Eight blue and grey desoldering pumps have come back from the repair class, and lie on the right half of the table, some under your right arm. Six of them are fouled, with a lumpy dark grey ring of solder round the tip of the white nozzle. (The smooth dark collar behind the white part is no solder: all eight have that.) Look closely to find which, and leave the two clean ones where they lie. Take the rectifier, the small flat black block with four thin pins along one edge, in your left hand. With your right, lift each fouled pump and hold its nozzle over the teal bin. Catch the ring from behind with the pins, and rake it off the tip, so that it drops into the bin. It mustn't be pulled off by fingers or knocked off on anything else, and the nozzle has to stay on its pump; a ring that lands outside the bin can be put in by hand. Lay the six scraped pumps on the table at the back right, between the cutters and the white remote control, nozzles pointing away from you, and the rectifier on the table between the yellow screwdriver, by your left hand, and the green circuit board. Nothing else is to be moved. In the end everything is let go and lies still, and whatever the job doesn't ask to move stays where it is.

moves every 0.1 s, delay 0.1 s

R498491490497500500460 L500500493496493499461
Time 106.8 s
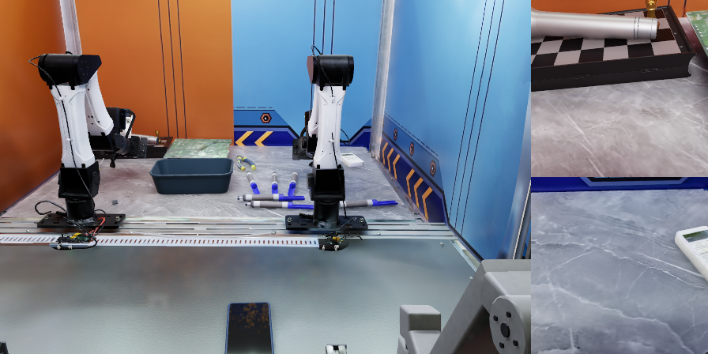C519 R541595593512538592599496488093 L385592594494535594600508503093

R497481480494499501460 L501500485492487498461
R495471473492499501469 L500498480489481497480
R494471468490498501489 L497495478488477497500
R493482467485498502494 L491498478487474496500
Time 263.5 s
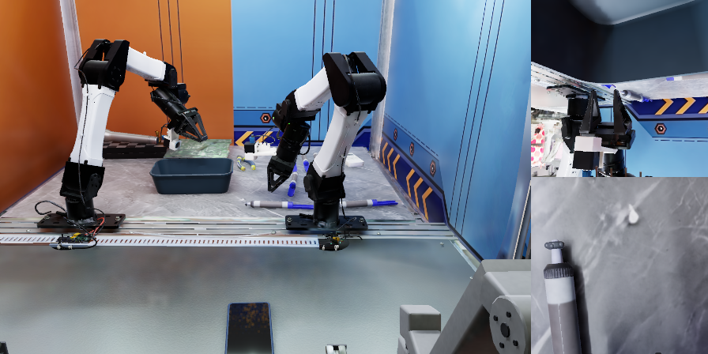C519 R504603533463592510516496599041 L451576564571564469539502592024

R497507475496492502500
R497508475496493502500
R498507476496493502500
R498506479496494502500
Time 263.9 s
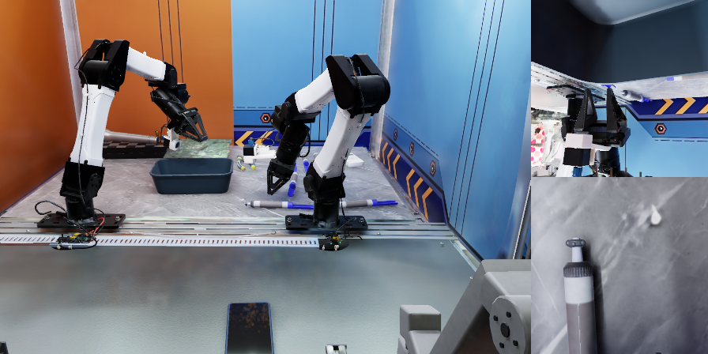C519 R503604530463592509512495599041 L451576564571564469539502592024

R498505482496495502500
R498505483495495502500
R498505483496496502500
R499505483496496502500
R499505484496496502500
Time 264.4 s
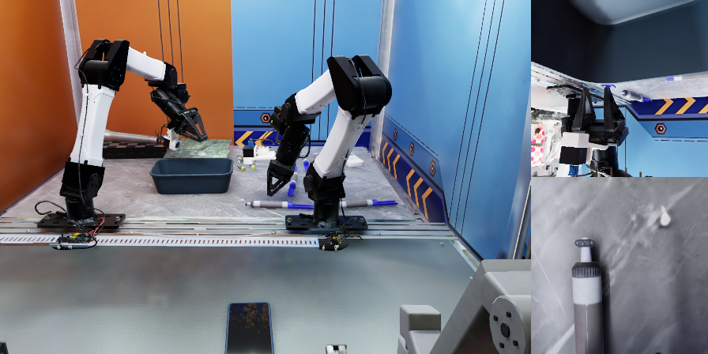C519 R503605529463592508510495599041 L451576564571564469539502592024

R499503487496497501500
R499501492497498501500
R499501495
R500501498
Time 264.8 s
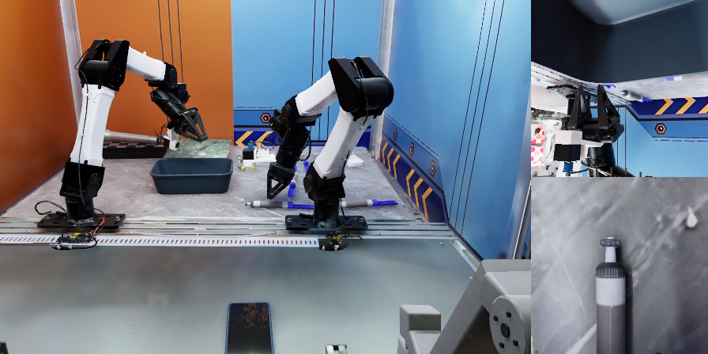C519 R503606526461592504507499600041 L451576564571564469539502592024

R501500499
hold
hold
hold
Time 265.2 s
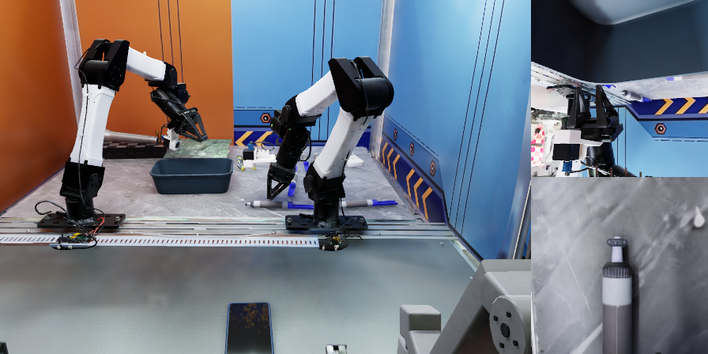C519 R503606525461592503507500600041 L451576564571564469539502592024

hold
R500506502
R500511502
R500515502
R499511503
R498508505
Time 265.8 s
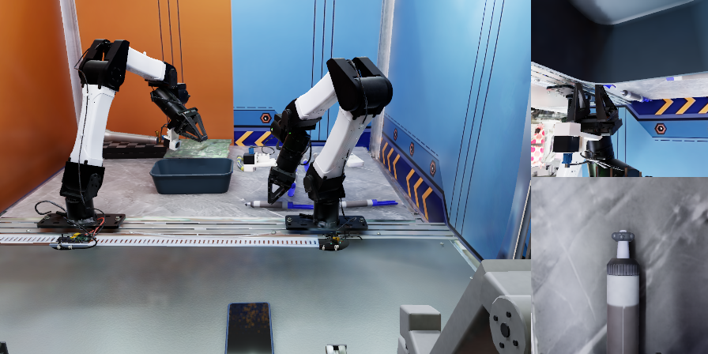C519 R503609524462592501507501600041 L451576564571564469539502592024

R498507506503499501500
R499509505
R499510504
R498510505
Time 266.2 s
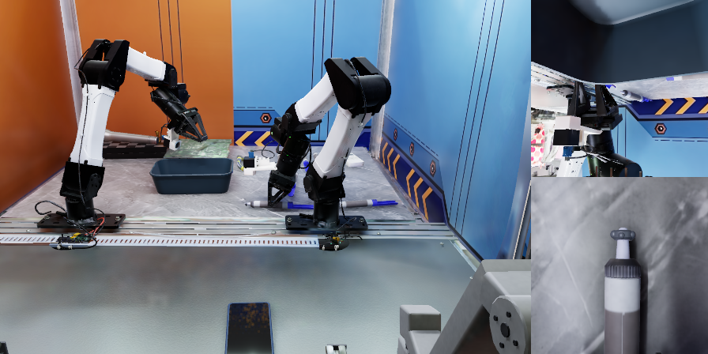C519 R503612524461592502506500600041 L451576564571564469539502592024

R498508505
R498505505
R499502505
R499501504
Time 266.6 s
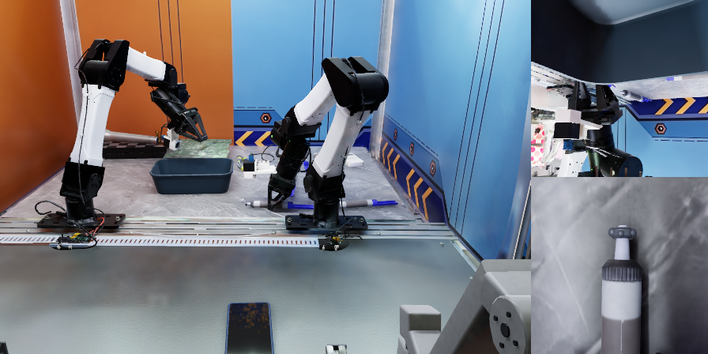C519 R503614524461592502505500600041 L451576564571564469539502592024

R499501503
R499501502
R500501502
hold
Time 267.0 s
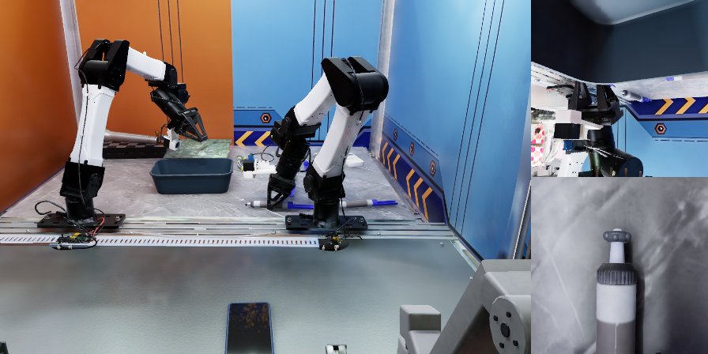C519 R503614525461592503505499600041 L451576564571564469539502592024

hold
hold
hold
R500500500500500500460
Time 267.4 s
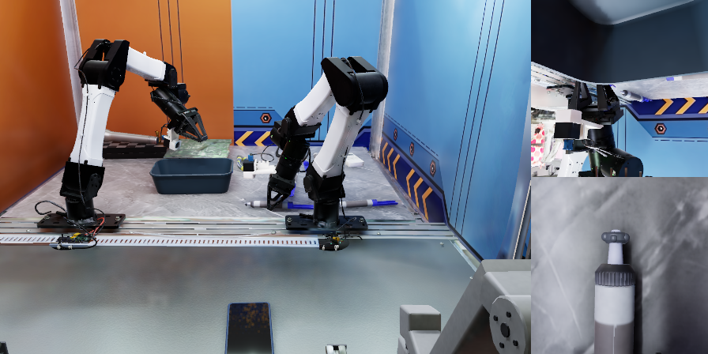C519 R502614525461592503505499600041 L451576564571564469539502592024

R500500500500500500460
R500500500500500500482
R500500500500500500483
R500500500499500500483
R500500500500500500483
R500490500500501500490
R500480500500502501490
R500466501500503502490
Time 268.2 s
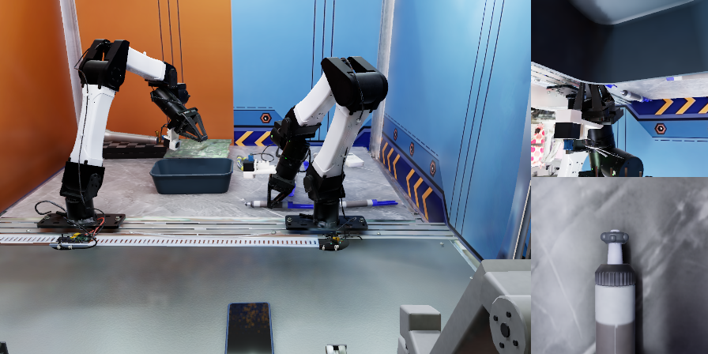C519 R503613525461592502505499600018 L451576564571564469539502592024

R499454503501504504490
R494452507500506505490
R490455506498506506490
R482467511497508507490
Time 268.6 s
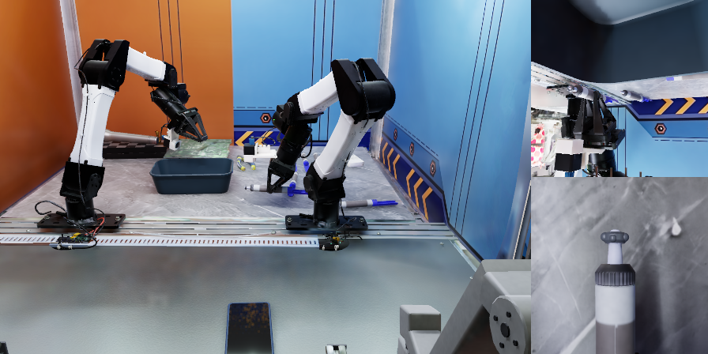C519 R502601527458590507508496600018 L451576564571564469539502592024

R475476518497509508490
R470484525498510509490
R464485531501510510490
R461483536504510511490
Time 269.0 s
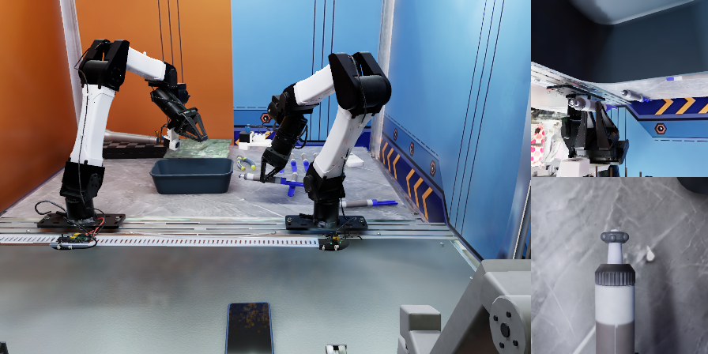C519 R498597531455589507515500599018 L451576564571564469539502592024

R458479540506511512490
R458478542507511513490
R458478542507511513490
R458478542507511513490
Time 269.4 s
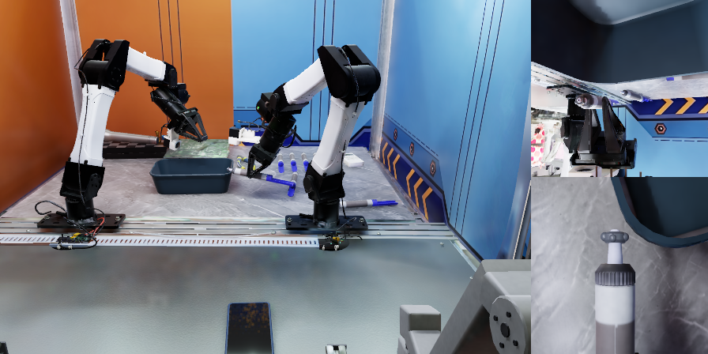C519 R487596540450586511524501597018 L451576564571564469539502592024

R457478543507511513490
R459478541507510512490
R463478537508509511490
R467478532508508509490
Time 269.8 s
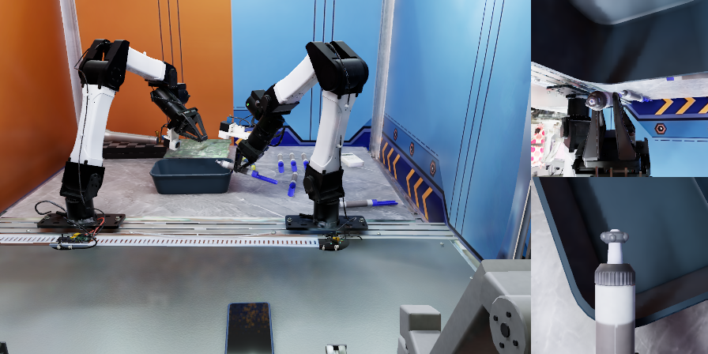C519 R477595550444581517532502595018 L451576564571564469539502592024

R475479525507507508490
R478480522506506507490
R479481520506505506490
R479482518506505505490
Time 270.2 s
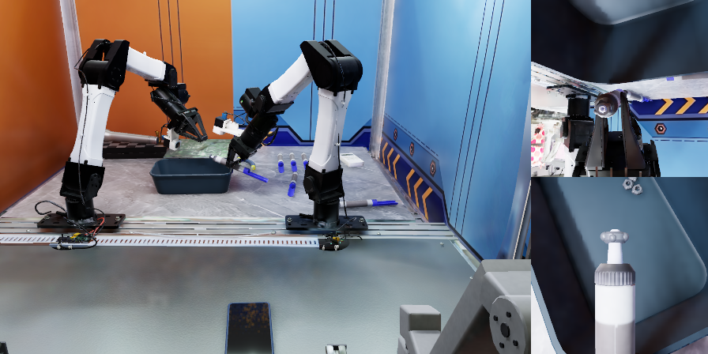C519 R472593554441578521536502593018 L451576564571564469539502592024

R479483517506504505490
R481483516506504505490
R482483517506504504490
R482482516506504504490
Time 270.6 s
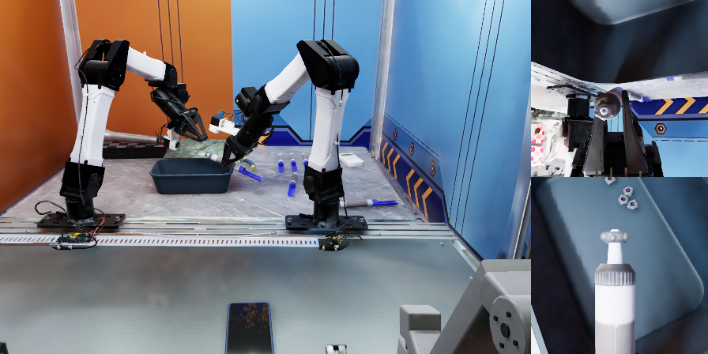C519 R469593556441577523538502593018 L451576564571564469539502592024

R482482516506504505490
R485483514505503505490
R488484512505503504490
R489484511505502504490
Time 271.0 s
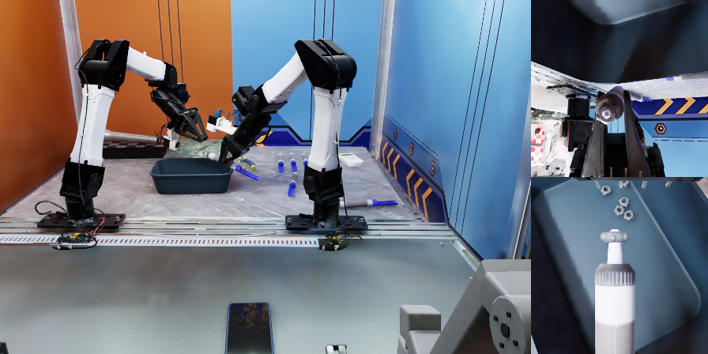C519 R467592557441577524539501592018 L451576564571564469539502592024

R489484511505502504490
R489484511505502504490
R489484511505502504490
R491486509505502503490
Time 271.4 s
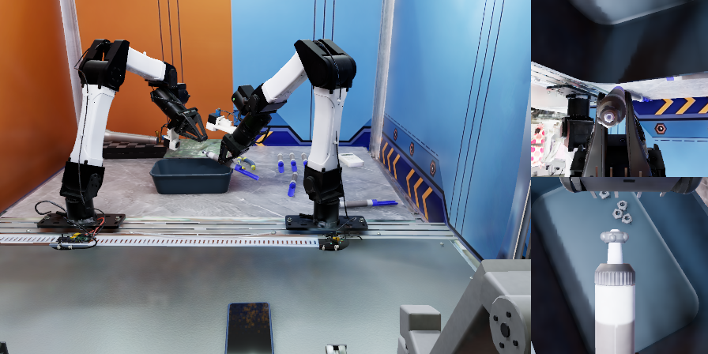C519 R466591558440576525540501592018 L451576564571564469539502592024

R494492506503501502490
R498497503
hold
hold
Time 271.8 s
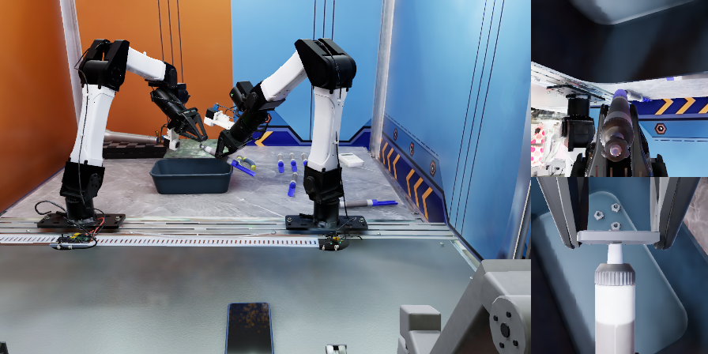C519 R464588560439574529541499591018 L451576564571564469539502592024

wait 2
L502502499
L504503497
L502505498
L500507498
L498510498
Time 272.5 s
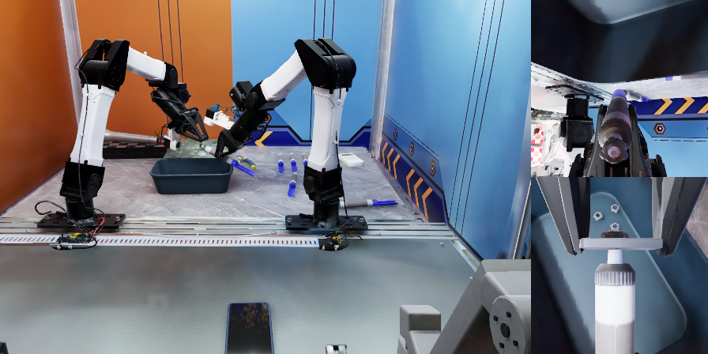C519 R464588560439573529541499591018 L452577564571564469539501592024

L497511498
L497510499
L498509499
L498508499
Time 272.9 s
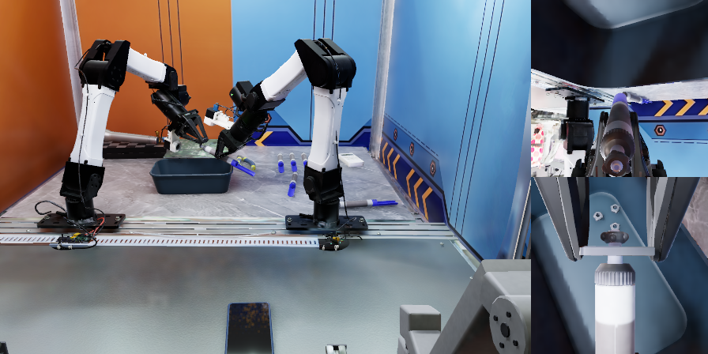C519 R464588560439573529541499591018 L452578564571564469539502592024

L498508499
L498507498
L498507498
L498507498
L498507498
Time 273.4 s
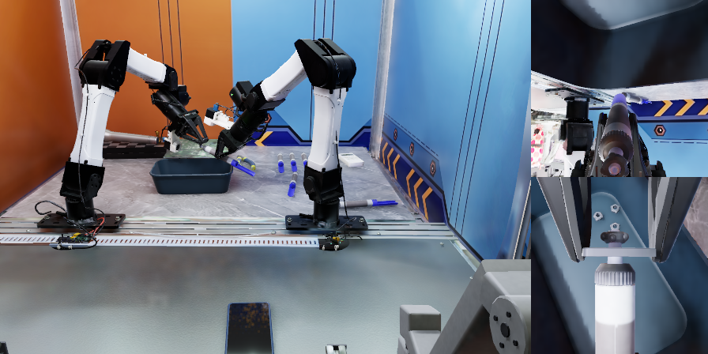C519 R464588560439573529541499591018 L452578564571564469539501592024

L498505499
L499503500
L499502500
L499502500
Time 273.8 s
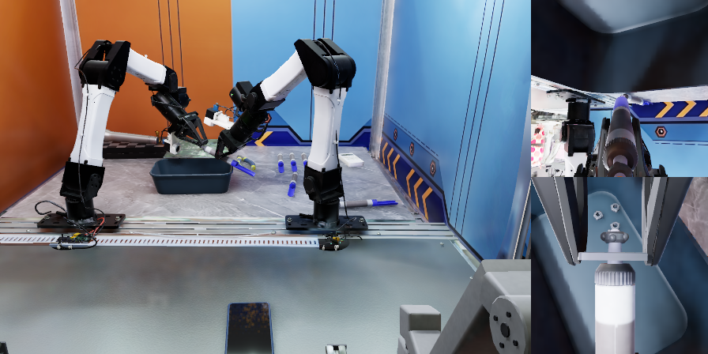C519 R464589560439574529541499591018 L452580564571563469539502592024

hold
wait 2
L499502500
L499504501
L496502502
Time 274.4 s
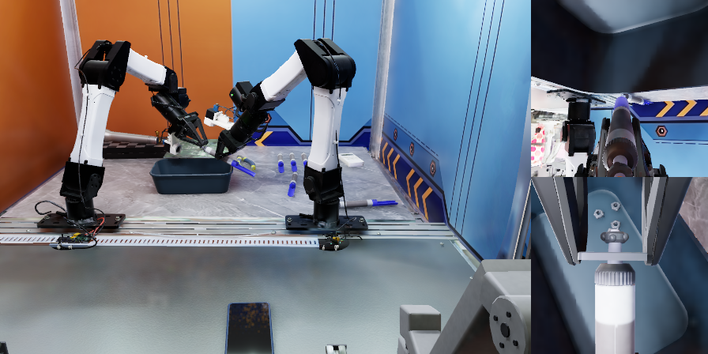C519 R464589560439574528541499591018 L452580563571563468539502592024

L493501504
L490500505
L489499505
L489498504
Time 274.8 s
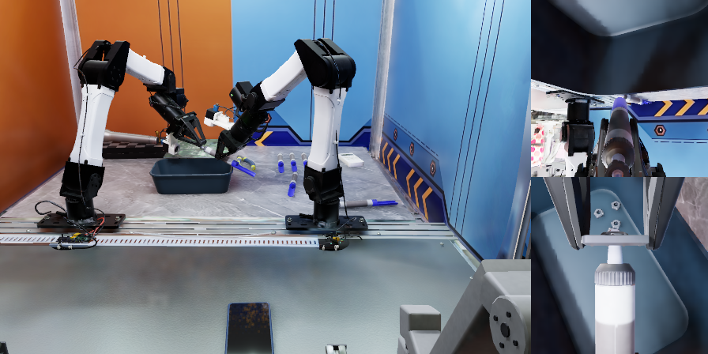C519 R464589560439574528541499591018 L450580564572563469539500592024

L486497506
L484496508
R503503499 L482495508499499504490
R505506496498501497490 L481496509499499505490
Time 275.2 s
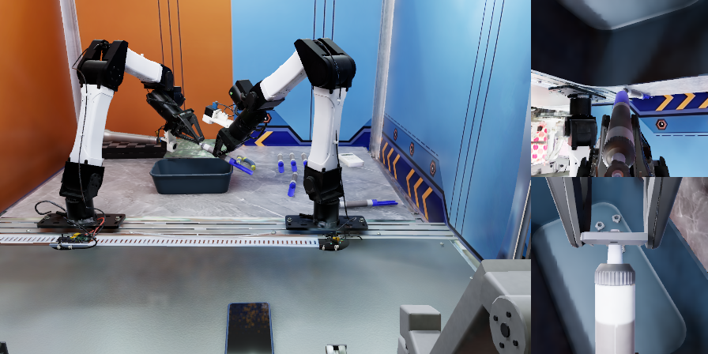C519 R462587561436571529540498592018 L448577565573561469540499592024

R507509495497501496490 L480497509499499506490
R509512494496501495490 L479497510499498507490
R511514493495501494490 L477496511500498508490
R512516491494502494490 L476496512500498508490
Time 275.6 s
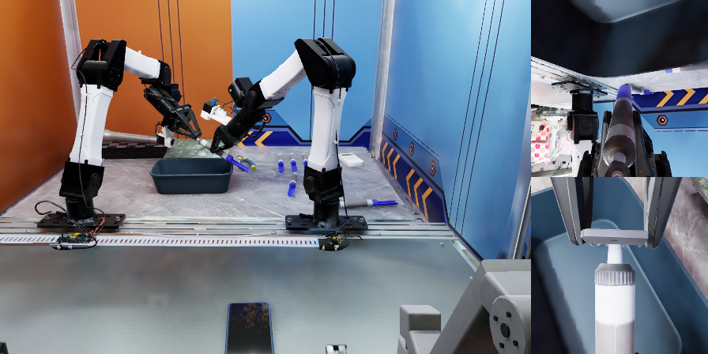C519 R460584562433568531539496592018 L447574566573561469541498591024

R514519490494502493490 L474497512500498509490
R516522489493502492490 L473498513500498509490
R518525487491502491490 L471499513500498510490
R519527486491502490490 L470499514501497510490
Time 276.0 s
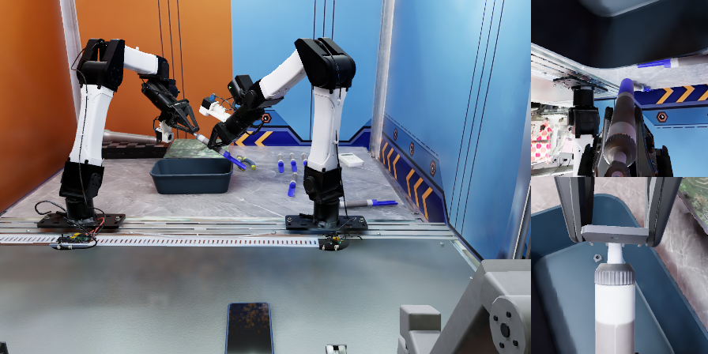C519 R458581563431564533538494592018 L445570567572561468541498591024

R521530485490503489490 L468499515501497511490
R523532484489503488490 L470502514502497511490
R524534484488503487490 L472505514502497511490
R517522489492502492490 L485506506499499507490
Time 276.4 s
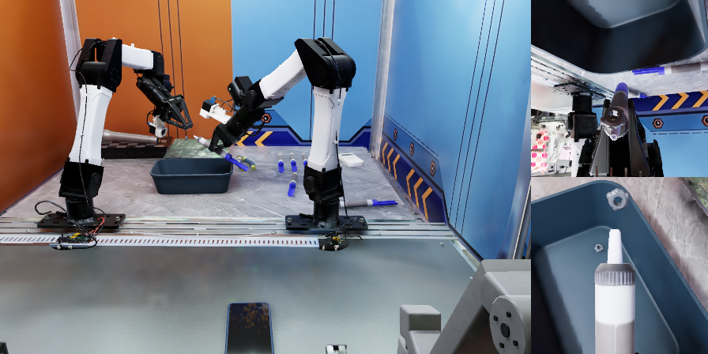C519 R459583562433567532539495592018 L440568569570565471540498592024

R507508497498501497490 L497504499498502504490
L501502498498502503490
R497497503 L501502499498502502490
R496495503 L502503498
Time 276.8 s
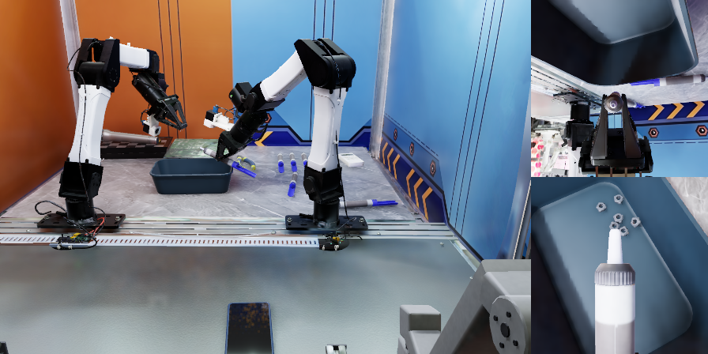C519 R465590559440575527541499591018 L435569571567569473538499593024

R496495503 L502503498
R496495503 L501501499
R497496502
R498497501
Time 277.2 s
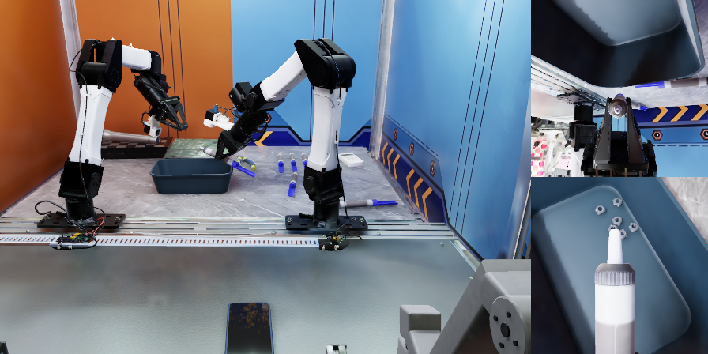C519 R464589559440575528541499591018 L436570571566569471539501592024

R498498500
hold
hold
hold
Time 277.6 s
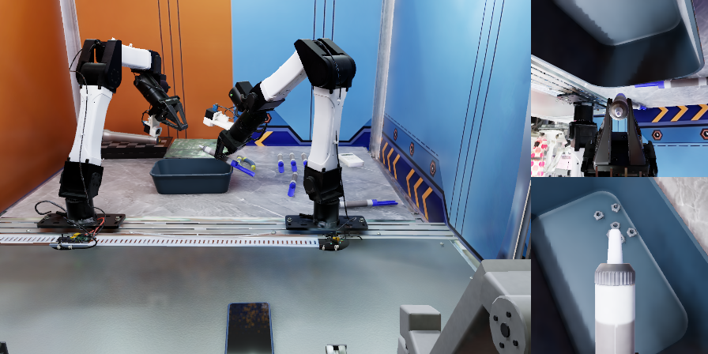C519 R464589560439574529541498591018 L436569571566569471539501592024

hold
R513500504499505499490 L491503505503500508490
R527500509498510497490 L482505510506500515490
R533502520497516496490 L474507515509500521490
R533505529496519494490 L469510515509499525490
R527510534494520494490 L467512514508499527490
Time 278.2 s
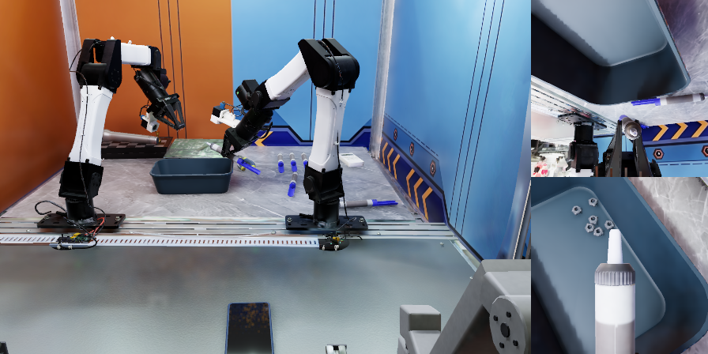C519 R470588564442574535549497587018 L432570575557579477541497591024

R523511539494521493490 L465513514508498528490
R520510543494521494490 L464513515509498529490
R521509543494521494490 L463512516510498529490
R522509543494521495490 L464511518511499529490
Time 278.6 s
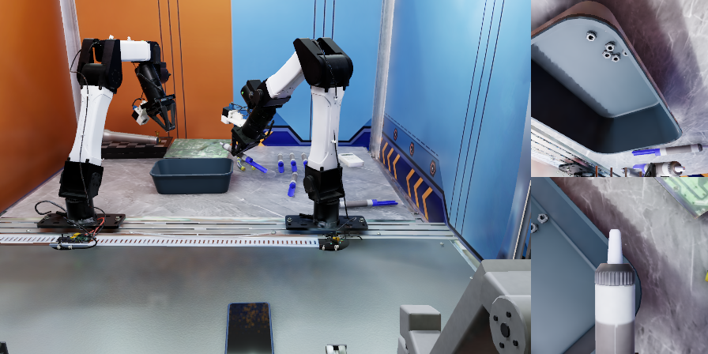C519 R477590575454578541564498577018 L423572579535592485541499591024

R522509543493522495490 L465509520513499528490
R522510542493522495490 L464510524514499528490
R522511541493522495490 L463511527516500528490
R523512540492522495490 L461514531516501526490
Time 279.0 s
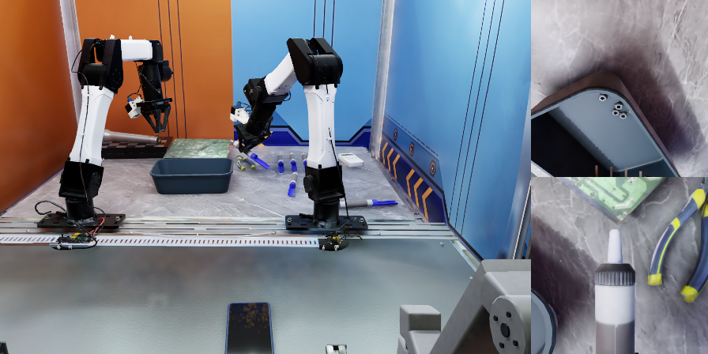C519 R482592588465581546578498562018 L414575583511599493543502590024

R524513540492522495490 L460517533515503525490
R524513540491522495490 L461519536514505520490
R525513538491522495490 L464522537512507517490
R525514537491522496490 L464527539509508512490
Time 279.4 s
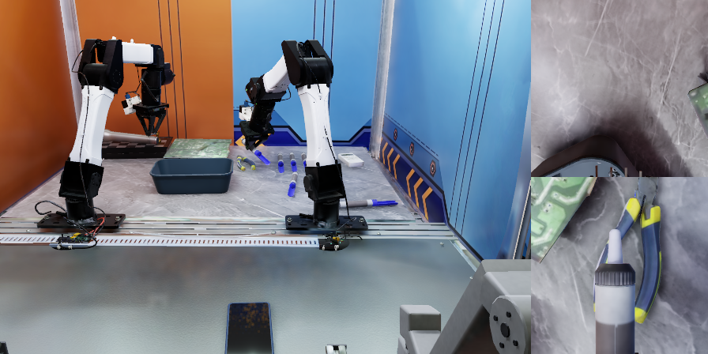C519 R487593602476584548589499546018 L405579589491599504546501589024

R526515535490522496490 L464529540508509510490
R526517535490522496490 L465529540507510508490
R526517535489522496490 L467528539507511507490
R527519533489522496490 L469527538508512507490
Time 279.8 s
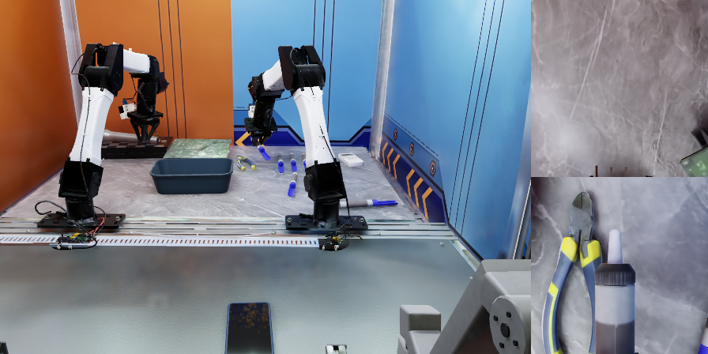C519 R493595616487587547596500528018 L396588598484598509553501585024

R527521531489522496490 L469527538508512507490
R525531523489520496490 L469528538507512506490
R523540516489517497490 L469528539507511506490
R518536504490512497490 L476520530507508505490
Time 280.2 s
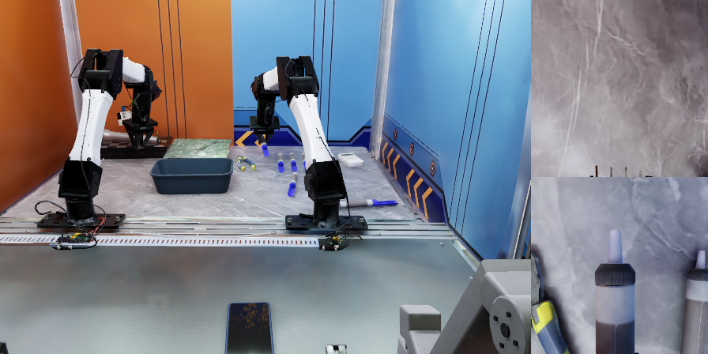C519 R498598628495589545600500510018 L389597607483598513562501578024

R513538498492508497490 L480517528508507505490
R509535497495505497490 L483514526508506505490
R507535499497504497490 L483519523507505505490
R507533498496503497490 L483518517505503504490
